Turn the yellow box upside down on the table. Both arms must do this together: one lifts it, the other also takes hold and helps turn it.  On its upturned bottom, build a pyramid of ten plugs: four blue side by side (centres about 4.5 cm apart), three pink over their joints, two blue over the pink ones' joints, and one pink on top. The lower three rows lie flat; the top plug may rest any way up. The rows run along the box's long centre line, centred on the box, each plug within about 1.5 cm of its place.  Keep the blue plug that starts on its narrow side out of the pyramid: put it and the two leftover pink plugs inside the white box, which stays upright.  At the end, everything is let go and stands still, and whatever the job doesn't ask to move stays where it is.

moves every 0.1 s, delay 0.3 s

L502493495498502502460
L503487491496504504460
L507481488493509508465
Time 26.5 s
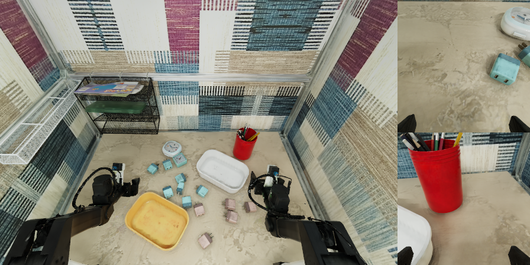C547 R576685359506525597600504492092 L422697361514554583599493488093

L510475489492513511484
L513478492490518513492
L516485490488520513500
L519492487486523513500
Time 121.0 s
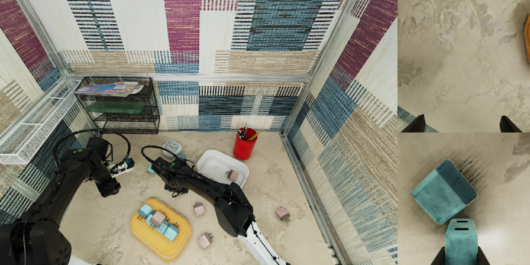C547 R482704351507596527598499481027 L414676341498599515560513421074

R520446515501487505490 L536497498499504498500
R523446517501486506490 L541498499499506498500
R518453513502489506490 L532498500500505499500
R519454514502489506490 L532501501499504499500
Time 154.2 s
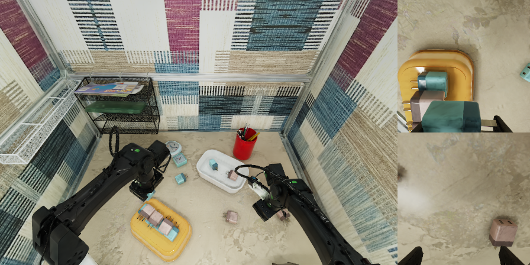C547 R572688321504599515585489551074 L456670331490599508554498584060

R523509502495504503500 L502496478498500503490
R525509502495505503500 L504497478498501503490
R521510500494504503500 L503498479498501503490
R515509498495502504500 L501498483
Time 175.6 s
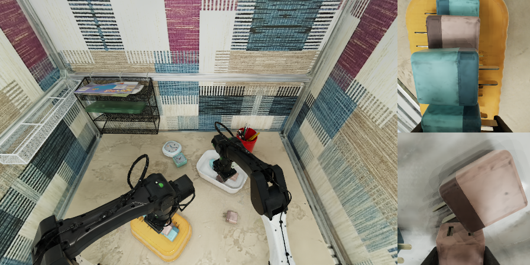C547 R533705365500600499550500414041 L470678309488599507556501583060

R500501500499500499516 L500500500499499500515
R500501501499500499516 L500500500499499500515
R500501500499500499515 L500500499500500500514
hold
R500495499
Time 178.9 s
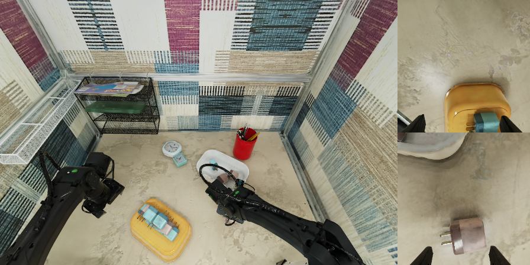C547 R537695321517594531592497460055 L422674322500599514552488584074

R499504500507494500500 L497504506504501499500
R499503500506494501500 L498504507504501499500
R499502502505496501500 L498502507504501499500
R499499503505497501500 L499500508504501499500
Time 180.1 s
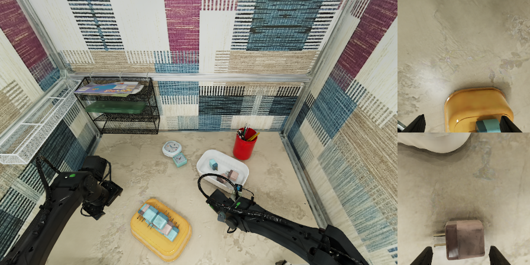C547 R538698320515591539595498468055 L420676323501598518553484583074

hold
hold
R500507500499499500530
R500513500499498500530
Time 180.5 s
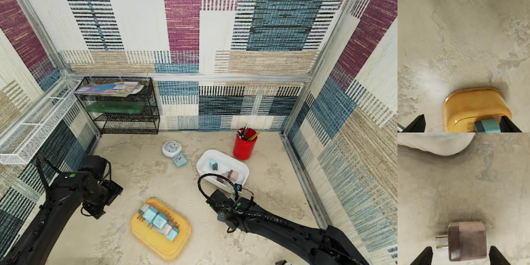C547 R537698320515590540595498469055 L420676323501598519554484583074

R500517501499497500516
R499513501
R497512502
R497512502
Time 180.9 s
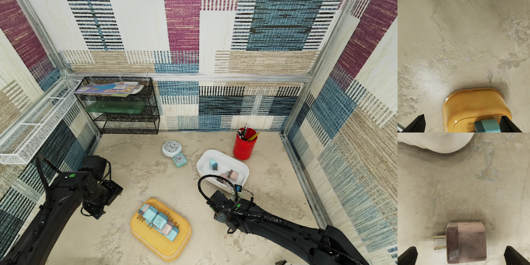C547 R538700320515590540595498470084 L420676323501598519554484583074

R499514501
R499514501
R499514501
R499513501
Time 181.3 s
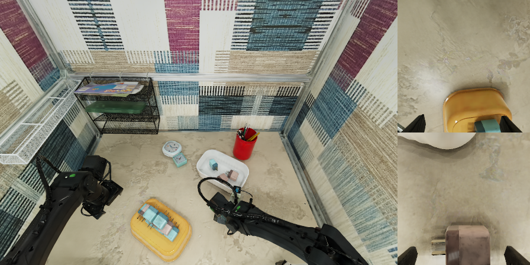C547 R537703320514590541596498472084 L420676323501598518554484583074

R499511500
R499508500
R499505501
R500505500
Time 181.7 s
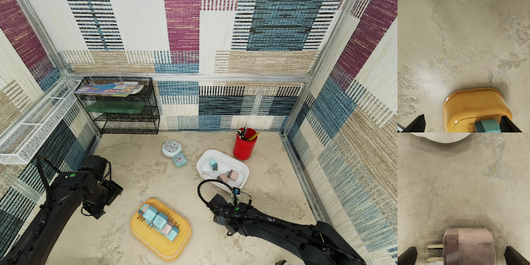C547 R537706320514590541596498472084 L420676323501598518554484583074

R501505499
R500504499
R500503499
hold
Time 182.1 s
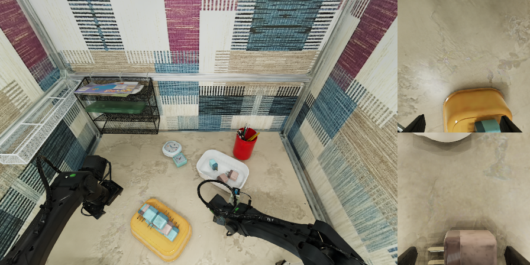C547 R537707320513590541596498472084 L420676323501598518554484583074

hold
hold
hold
hold
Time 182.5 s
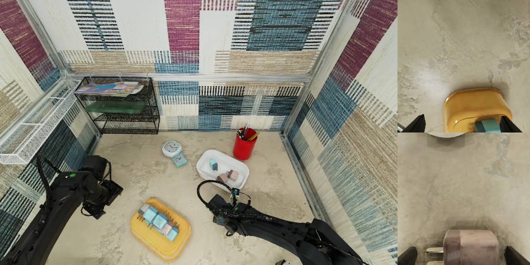C547 R537707320513591540596498472084 L420676323501598518554484583074

R501500500500500500460
R500500500500500500460
R500500500500500500460
R500500500500500500460
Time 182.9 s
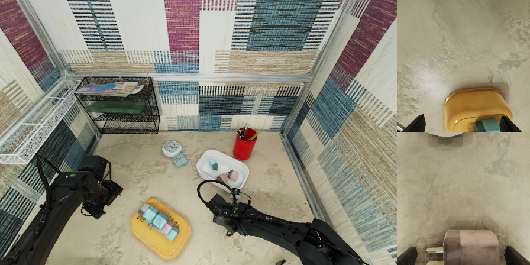C547 R537708320513591540596498472076 L420676323501598518554484583074

R500500500500500500460
R500500500500500500460
hold
hold
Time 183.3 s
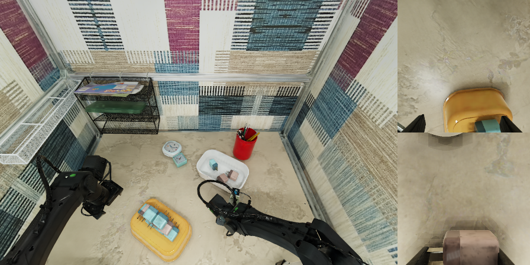C547 R537708320513591540596498472061 L420676323501598518554484583074

R503486495500499500490
R506472491500498500490
R494460488499490500490
R479451488499483501490
R462447490498477500490
R454446488497474500490
R452446487497473499490
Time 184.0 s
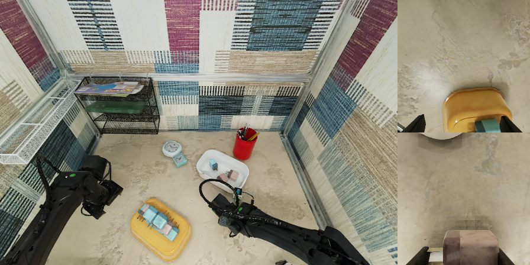C547 R537700318511591540597498478061 L420676323501598518554484583074

R452450486497472497490
R452455485497472496490
R451456485497472496490
R449459486497472497490
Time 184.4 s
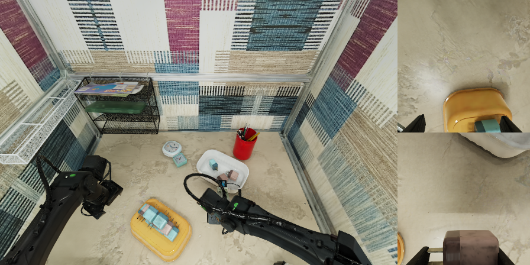C547 R522684317498591541600501501061 L420676323501598518554484583074

R447461486498472498490
R451469485498474498490
R456475485499476498490
R461479486499478498490
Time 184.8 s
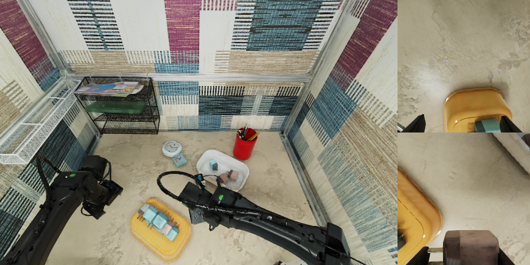C547 R502670315487592538595500531061 L420676323501598518554484583074

R461482487499479499490
R458483488500480500490
R457485487500480500490
R458488487500480500490
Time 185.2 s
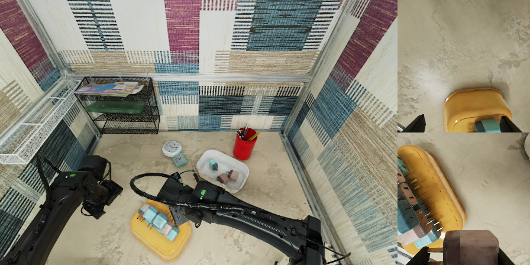C547 R488664314481592533586500551061 L420676323501598518554484583074

R463490488500482500490
R470492490500484501490
R475492490500487501490
R479492490500489501490
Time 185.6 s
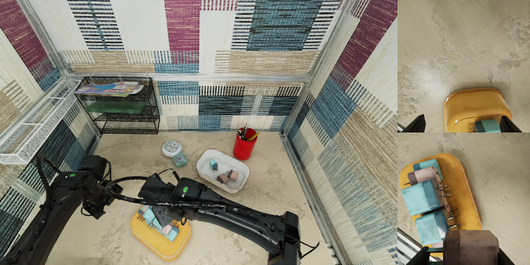C547 R476662312476592530577499564061 L420676323501598518554484583074

R483491491500491502490
R486495492501491502490
R489497494501490502490
R487498496501490502490
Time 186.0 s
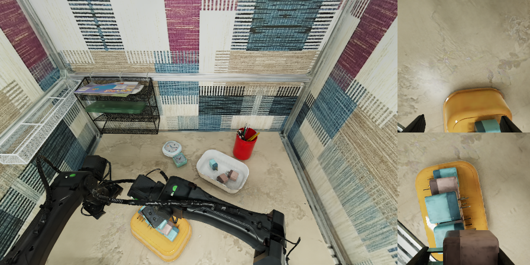C547 R469661312473592527569499572061 L420676323501598518554484583074

R485500497501490503490
R484501498501490503490
R484501499501491504490
R486499499501493504490
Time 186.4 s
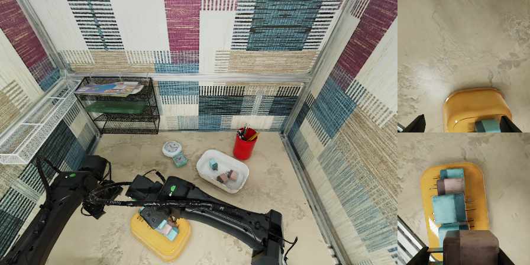C547 R467662311472592525564498577061 L420676323501598518554484583074

R489499498500495503490
R491499497500497502490
R492499497500498502490
R493498498500498503490
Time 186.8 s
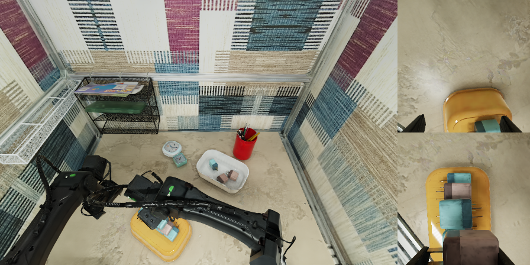C547 R465662311469592524558498582061 L420676323501598518554484583074

R493497498500499503490
R494497499
R496497499
R497498500
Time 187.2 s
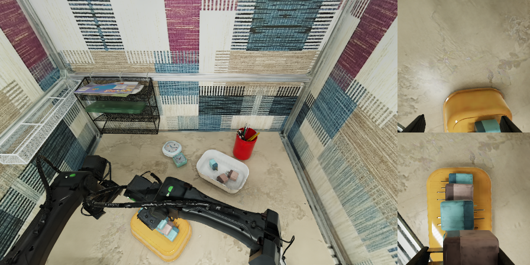C547 R464663311468592523557499582061 L420676323501598518554484583074

R498498500
R499498500
hold
hold
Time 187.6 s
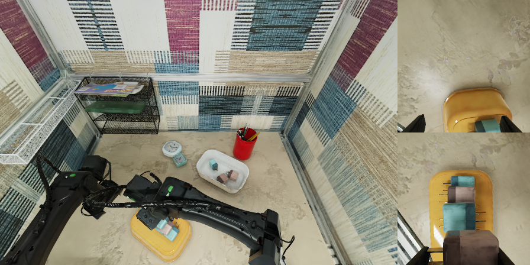C547 R463663311467592523556499583061 L420676323501598518554484583074

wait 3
R500505500
R500510499
R501514498
R503512498
R503507498
R502503498
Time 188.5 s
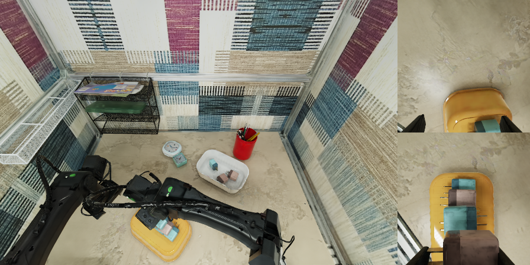C547 R463665311467591523556499583061 L420676323501598518554484583074

R503505498
R504504498
R504503498
R504500498
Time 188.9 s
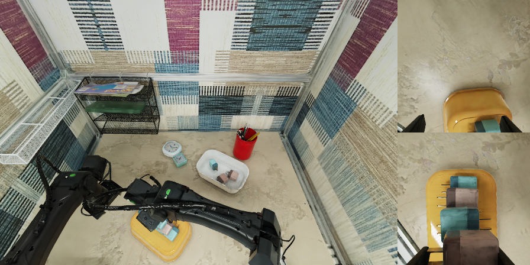C547 R462669311468592523556499583061 L420676323501598518554484583074

R506499497
R506498497
R507498496
R507498496
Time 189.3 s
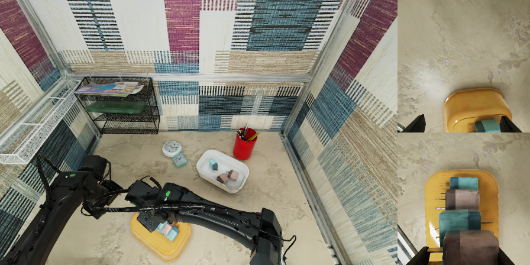C547 R462670312466591523556500583061 L420676323501598518554484583074

R508498496
R507498497
R506498497
R504499498
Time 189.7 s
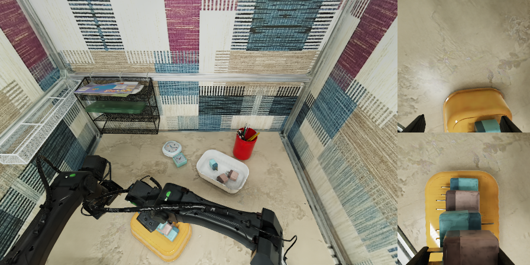C547 R462670312466591524556500583061 L420676323501598518554484583074

R503499498
R502499498
hold
hold
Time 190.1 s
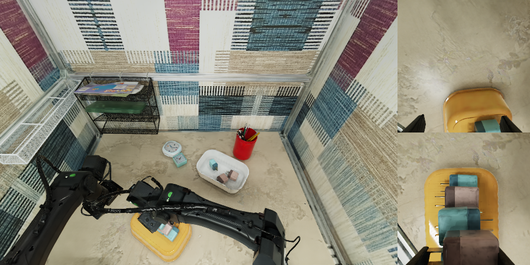C547 R463670311466591523556500583061 L420676323501598518554484583074

hold
R500499500500499500515
R499499500500499500515
R499499500500499500514
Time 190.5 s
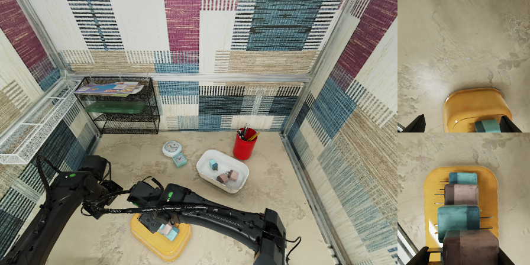C547 R464670311467591523556500583061 L420676323501598518554484583074

hold
R499498501
R499498501
R505484499
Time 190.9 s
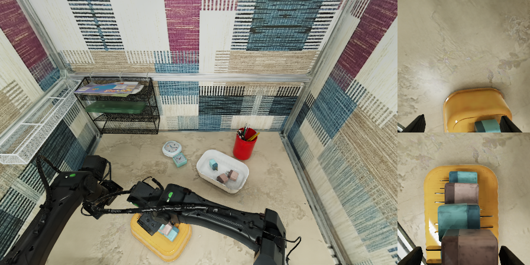C547 R464670311467592523556499583074 L420676323501598518554484583074

R511470497
R512464496
R512465496
R523479491
R534492486
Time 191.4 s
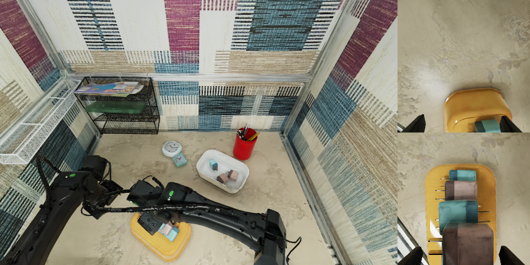C547 R465664310466591523556500583074 L420676323501598518554484583074

R543500481499499497500
R544500481
R540501482
R534503485
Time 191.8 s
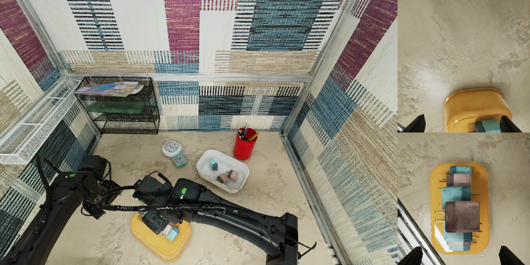C547 R472658307465591524556500583074 L420676323501598518553484583074

R526505488
R519507491
R516508493500499499500
R514509494
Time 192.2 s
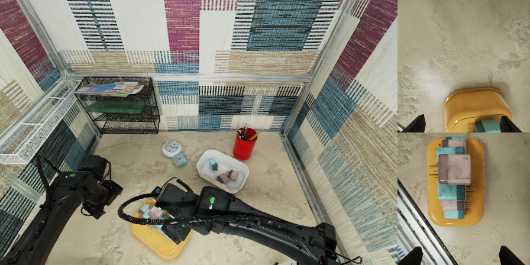C547 R486655301465591523556500583074 L420676323501598518553484583074

R511507495
R507506496
R506507497
R506508497
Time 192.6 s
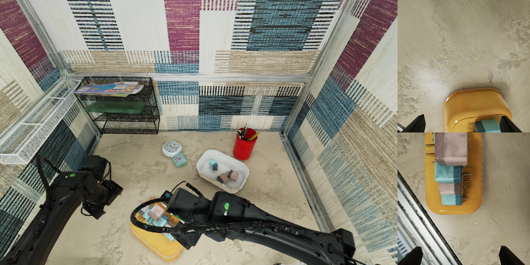C547 R493655298465591523555500583074 L420676323501598518553484583074

R506508497
R506507497
R503507498
R501507499
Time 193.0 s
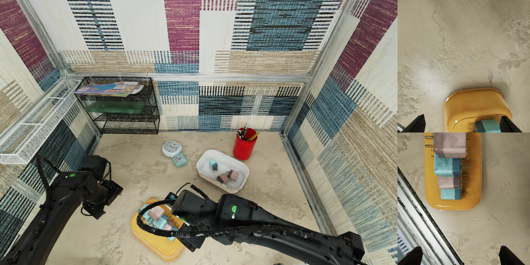C547 R495655297465591523555500583074 L420676323501598518553484583074

R499508499
R499509499
R499509500
R499508500
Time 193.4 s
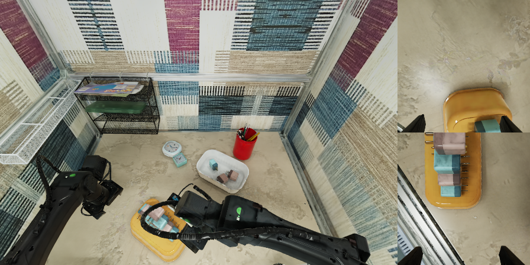C547 R497655296464590523555500584074 L420676323501598518553484583074

R498506500
R498504501
R498503501
R498502501
R498501501
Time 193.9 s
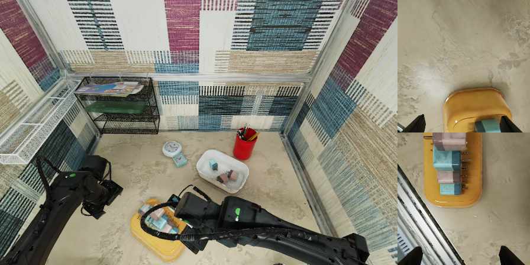C547 R497656296465591523555500584074 L420676323501598518553484583074

R498502501
R499502500
R499502500
hold
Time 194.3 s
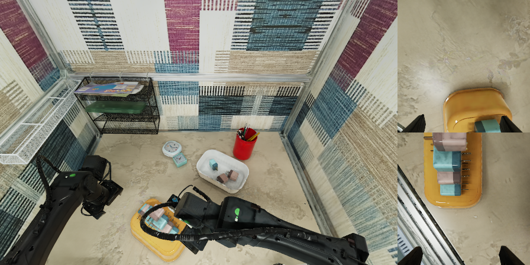C547 R497656296465591523555500584074 L420676323501598518553484583074

hold
hold
hold
hold
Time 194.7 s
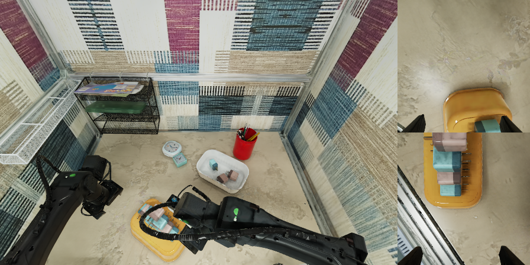C547 R496657296465591523555500584074 L420676323501598518553484583074

hold
hold
hold
hold
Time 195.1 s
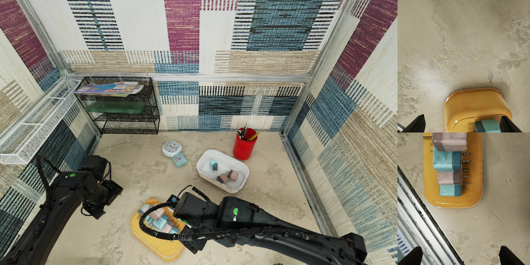C547 R496657296465591523555500584074 L420676323501598518553484583074

hold
hold
hold
hold
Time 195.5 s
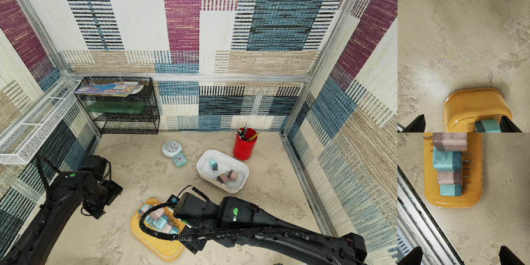C547 R496657296465591523555500584074 L420676323501598518553484583074

hold
hold
